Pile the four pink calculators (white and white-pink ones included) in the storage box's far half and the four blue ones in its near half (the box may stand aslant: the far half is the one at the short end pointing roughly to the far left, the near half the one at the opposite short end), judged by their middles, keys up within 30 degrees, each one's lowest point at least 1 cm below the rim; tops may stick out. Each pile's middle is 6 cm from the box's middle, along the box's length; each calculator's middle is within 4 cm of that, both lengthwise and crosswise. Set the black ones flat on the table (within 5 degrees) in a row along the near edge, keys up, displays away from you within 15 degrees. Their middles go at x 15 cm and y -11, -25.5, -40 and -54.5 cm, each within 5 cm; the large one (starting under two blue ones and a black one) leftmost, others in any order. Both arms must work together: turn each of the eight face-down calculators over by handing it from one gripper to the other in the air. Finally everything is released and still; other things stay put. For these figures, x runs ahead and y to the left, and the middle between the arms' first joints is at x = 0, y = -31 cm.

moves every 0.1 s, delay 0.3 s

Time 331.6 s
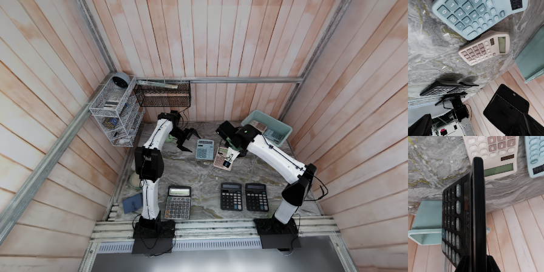C550 R544661365519586548415490552015 L489678378570571492553456573086

R442507488469524540490 L495511500497499503500
R439508486466525539490 L496508500498499502500
R438510482462525536490 L498503500
R439511478458524533490
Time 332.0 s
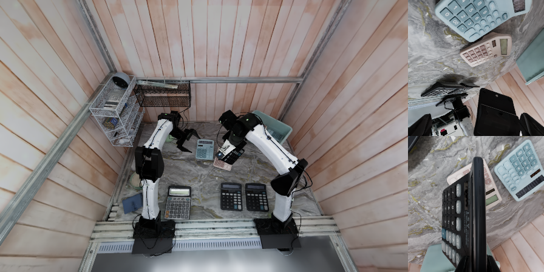C550 R534662365493597525432477570015 L488679378569572491553458573086

R443514474454524528490
R446516472451523524490
R453521466449522517490
R458524463447521513490
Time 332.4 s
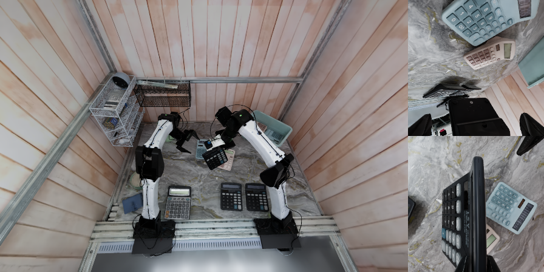C550 R517666364465594501457483589015 L487681378568573490554460574086

R469528456447518506490
R478534452447516501490
R489541446450513497490
R496545443454510495490
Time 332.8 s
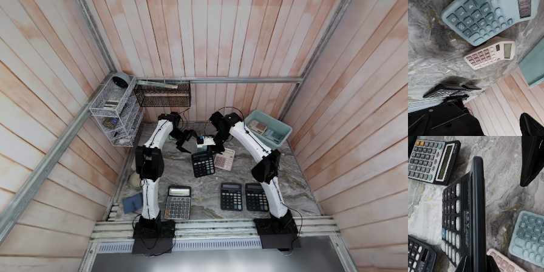C550 R505675359451583475478516596015 L487681378568573490554460574086

R502547447465506497490
R505543455475504500490
R504537464484503503490
R503529472489503506490
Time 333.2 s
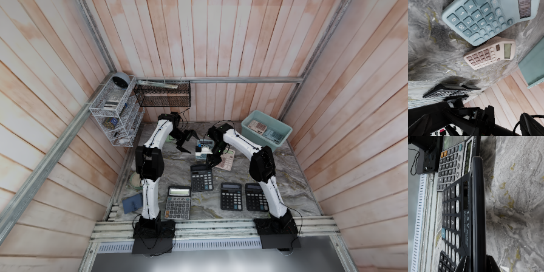C550 R506693346454571447492556582015 L487681378568573490553460574086

R498518480492503507490
R496510484493503507490
R495504487494503506490
R497504488494502504490
